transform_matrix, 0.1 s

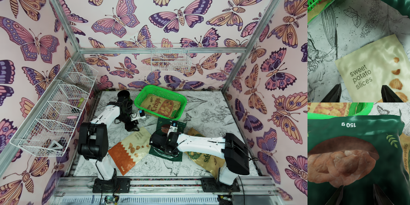R 237 -41 117, 66 -19 -73, -28 -96 0, 42. L 320 177 105, -1 -55 -84, -97 -21 15, 54. Camera -118 67 883, 64 0 -77, 0 -100 0
right matrix: 0.698 -0.277 0.660 0.237 -0.201 -0.961 -0.191 -0.041 0.687 0.001 -0.727 0.117; gripper: 0.042
left matrix: 0.257 -0.966 -0.009 0.320 -0.811 -0.210 -0.546 0.177 0.526 0.147 -0.838 0.105; gripper: 0.054

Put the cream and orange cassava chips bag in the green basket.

right matrix: 0.700 -0.276 0.659 0.237 -0.198 -0.961 -0.192 -0.042 0.687 0.004 -0.727 0.115; gripper: 0.040
left matrix: -0.070 -0.993 -0.090 0.265 -0.788 0.111 -0.605 0.189 0.611 0.029 -0.791 0.096; gripper: 0.053
